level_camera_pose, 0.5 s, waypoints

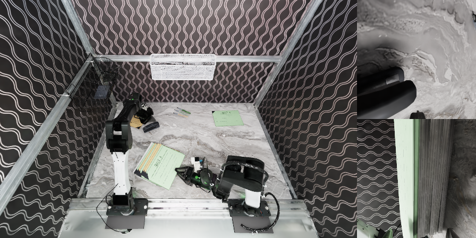R 2 811 281, -88 23 42, 20 97 -9, 48. L -163 795 630, 52 82 23, 74 -57 36, 0. Camera 879, 0 78 63, 100 0 0
R501703320412523542520597491048 L459699408552582523574443536000

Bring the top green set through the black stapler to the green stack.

R501702320412521542519598491000
